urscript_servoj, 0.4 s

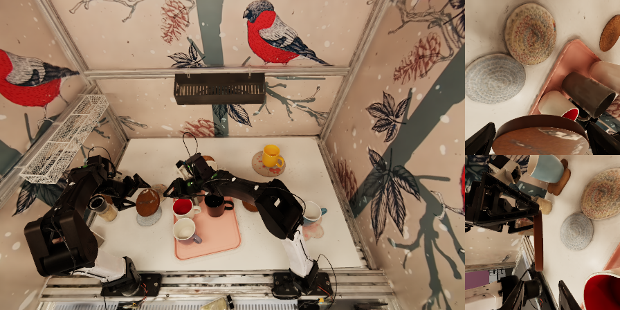R joints 50 118 88 -6 -41 46, 274 186 168, -11 89 -44, 34 -39 -86, 34. L joints 19 86 66 -64 32 -22, 289 310 139, 23 -46 -86, 57 -65 50, 91. Camera -127 -65 877, 65 1 -76, -1 -100 -1
servoj([0.8682, 2.0600, 1.5420, -0.1091, -0.7124, 0.8085]) # right
rq_move(161) # right
servoj([0.3366, 1.5037, 1.1487, -1.1087, 0.5574, -0.3896]) # left
rq_move(5) # left

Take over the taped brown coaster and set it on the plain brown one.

servoj([0.8800, 2.1009, 1.5805, -0.0669, -0.6999, 0.8126]) # right
rq_move(158) # right
rq_move(13) # left
